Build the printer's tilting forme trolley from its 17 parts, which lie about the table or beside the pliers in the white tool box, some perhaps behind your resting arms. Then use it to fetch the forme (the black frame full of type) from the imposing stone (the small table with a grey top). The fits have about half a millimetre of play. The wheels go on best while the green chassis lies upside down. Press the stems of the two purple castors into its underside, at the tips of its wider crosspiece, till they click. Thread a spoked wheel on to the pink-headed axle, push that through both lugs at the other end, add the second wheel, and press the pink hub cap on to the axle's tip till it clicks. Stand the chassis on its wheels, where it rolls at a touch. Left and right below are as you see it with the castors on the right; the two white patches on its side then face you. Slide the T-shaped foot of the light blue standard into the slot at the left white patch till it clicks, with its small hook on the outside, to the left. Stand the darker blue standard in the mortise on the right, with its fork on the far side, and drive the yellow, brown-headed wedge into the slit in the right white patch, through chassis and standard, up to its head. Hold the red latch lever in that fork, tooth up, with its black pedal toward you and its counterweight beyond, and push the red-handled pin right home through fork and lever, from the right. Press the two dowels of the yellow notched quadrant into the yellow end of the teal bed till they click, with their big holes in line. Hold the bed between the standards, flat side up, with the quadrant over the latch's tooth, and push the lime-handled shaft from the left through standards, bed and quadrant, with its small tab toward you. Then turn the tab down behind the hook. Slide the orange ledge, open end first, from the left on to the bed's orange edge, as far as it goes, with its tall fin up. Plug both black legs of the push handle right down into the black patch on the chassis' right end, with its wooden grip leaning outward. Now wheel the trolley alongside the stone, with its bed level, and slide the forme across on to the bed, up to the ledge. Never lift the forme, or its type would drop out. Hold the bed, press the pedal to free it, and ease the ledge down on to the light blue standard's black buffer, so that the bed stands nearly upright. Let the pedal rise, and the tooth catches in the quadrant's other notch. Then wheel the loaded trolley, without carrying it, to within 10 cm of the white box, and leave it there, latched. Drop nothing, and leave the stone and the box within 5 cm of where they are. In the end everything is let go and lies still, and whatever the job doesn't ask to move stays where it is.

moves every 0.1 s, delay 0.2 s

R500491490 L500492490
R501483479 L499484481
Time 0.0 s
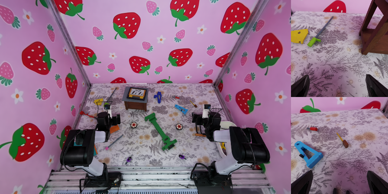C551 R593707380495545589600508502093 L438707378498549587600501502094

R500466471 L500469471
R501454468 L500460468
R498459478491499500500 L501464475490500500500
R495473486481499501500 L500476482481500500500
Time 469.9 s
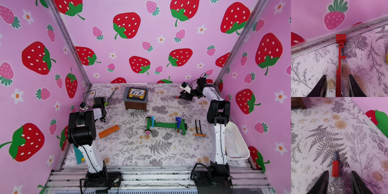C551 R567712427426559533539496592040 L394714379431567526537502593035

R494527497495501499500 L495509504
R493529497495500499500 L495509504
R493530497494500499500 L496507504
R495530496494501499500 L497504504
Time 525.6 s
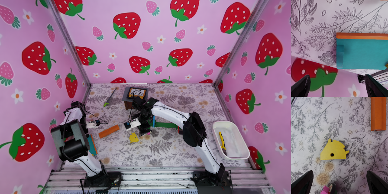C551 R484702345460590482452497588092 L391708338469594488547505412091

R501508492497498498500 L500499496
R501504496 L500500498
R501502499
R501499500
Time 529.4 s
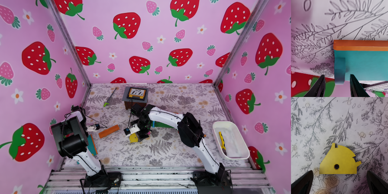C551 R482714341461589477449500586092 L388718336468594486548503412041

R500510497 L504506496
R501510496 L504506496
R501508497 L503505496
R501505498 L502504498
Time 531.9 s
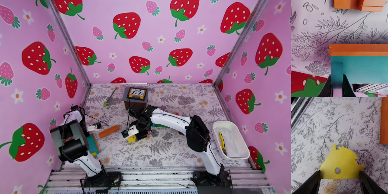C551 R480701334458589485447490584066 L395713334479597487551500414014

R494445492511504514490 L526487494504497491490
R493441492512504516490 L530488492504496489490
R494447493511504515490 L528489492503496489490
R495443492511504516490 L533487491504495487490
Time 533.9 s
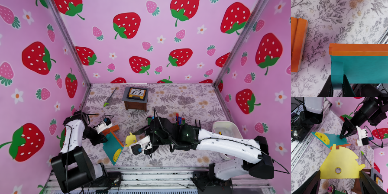C551 R488657309420557515471440575066 L439695324544589507563475427014

R510465493503505523490 L541477501499492477490
R510469495502505525490 L542478507498492477490
R508472499502505526490 L541479512497493477490
R510480498502504525490 L542480515497494477490
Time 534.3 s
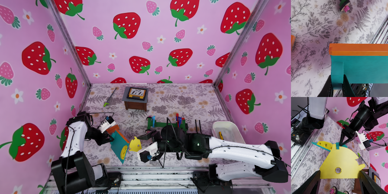C551 R492656305413547517480436574066 L450691324559580510562463431014

R502475503502504521490 L537483515497494479490
R495466508502503519490 L532484515498495482490
R492464511502503517490 L528485513498496484490
R493470511501503514490 L524486511499497485490
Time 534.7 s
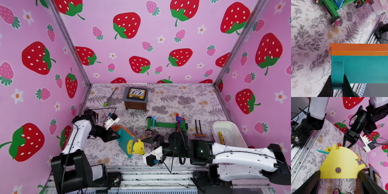C551 R495660303409537519488433574066 L461688328571570509558450436014

R494477510501503512490 L520487510499497487490
R495481509500502510490 L518487508500498488490
R496481508500502510490 L517487507500498489490
R496480508500501510490 L517487507501499489490
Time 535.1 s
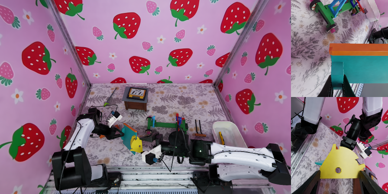C551 R493658305408533520492432573066 L465687330575565508555444438014

R496480507500501510490 L517487507501499489490
R497479507500501510490 L515488506501499490490
R497478505501501509490 L512488504501499491490
R498478504501501509490 L510489503501499492490
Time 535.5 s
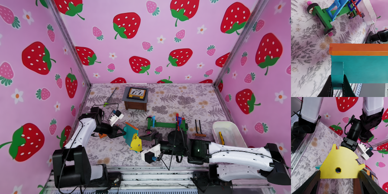C551 R493659306408533521492432573066 L468687331577563507554441439014

R498478504501501509490 L509489501502500492490
R498477504501501509490 L508490501502500492490
R498477503501501509490 L508490501502500493490
R499480503500501508490 L507491500502500494490
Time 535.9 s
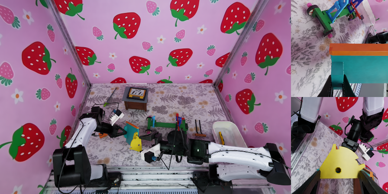C551 R492659306408532521493432573066 L469686332578562508553440440014

R500483502500500507490 L505492500502501495490
R500487501500500505490 L503494500501500497490
R501490500500500503490 L501496500
R501494499 L500498500
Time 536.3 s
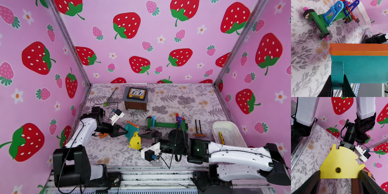C551 R492656307406527522497432573066 L470685332582557508550438440014

R501497499
R500498499
hold
hold
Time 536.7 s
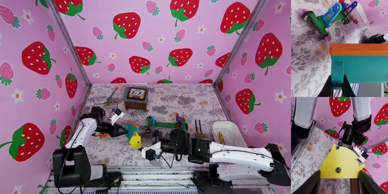C551 R492654307406525522499432573066 L471684332582556508549437439014

hold
R500501503
R499502506501500498490
R499504507
R498506508501499496490
R497508506501499496490
R497509503501498496490
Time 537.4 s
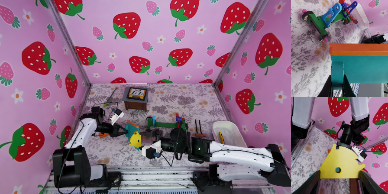C551 R492653309406525522499432573066 L471684332582556508549437439014

R497509500501498496490
R498509500501499496490
R498509500501499496490
R498509500502499496490
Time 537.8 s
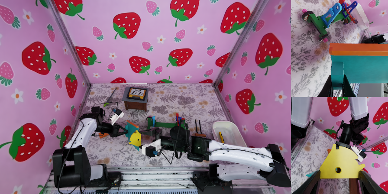C551 R492653310406525522499432573066 L471684332582556508549437439014

R498508500501499497490
R499505500
R499502500
hold
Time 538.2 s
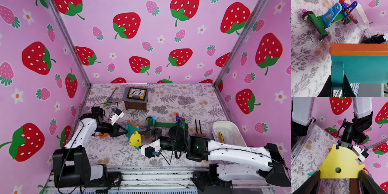C551 R491655310406528521496432573066 L471684332582556508549437439014

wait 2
R499500502
R498501503499502501490
R498501503
R498501503
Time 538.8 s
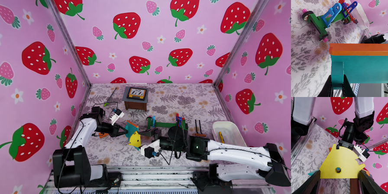C551 R491656310406528521496431573066 L471684332582556508549438439014

R498500504
R498500505
R498500505
R498500505
